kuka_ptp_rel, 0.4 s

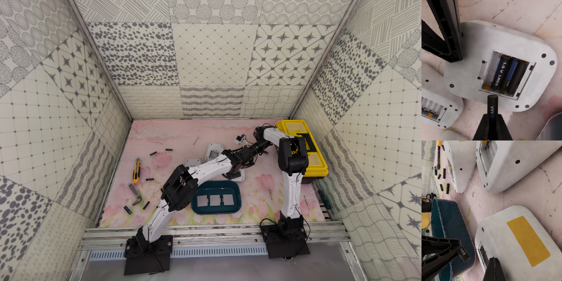R joints 2 131 96 -73 -50 -40, 370 -160 65, -22 77 -61, 45 -47 -76, 0. L joints -58 130 111 -54 -16 24, 308 -101 75, 36 -9 -93, -92 -19 -34, 9. Camera -110 63 902, 60 -7 -80, -9 -100 2

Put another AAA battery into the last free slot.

R: PTP_REL {A1 0.11, A2 0.05, A3 -0.09, A4 0.25, A5 -0.03, A6 0.15}
L: PTP_REL {A1 -0.10, A2 3.80, A3 3.04, A4 -0.03, A5 0.99, A6 5.68}
L: GRIP(0.0)
